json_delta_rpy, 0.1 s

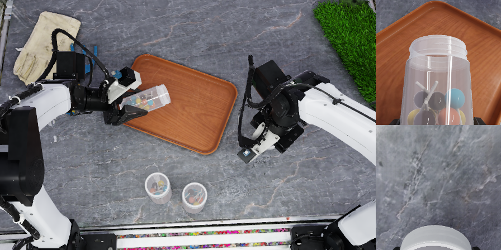R 246 -171 56, -2 -1 -100, 76 65 -2, 56. L 348 147 67, 14 -85 -51, -97 -21 9, 55. Camera -17 46 864, 35 -2 -94, -4 -100 1

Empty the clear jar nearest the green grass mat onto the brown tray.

{"right": {"grip": 0.16}, "left": {"grip": 0.14}}
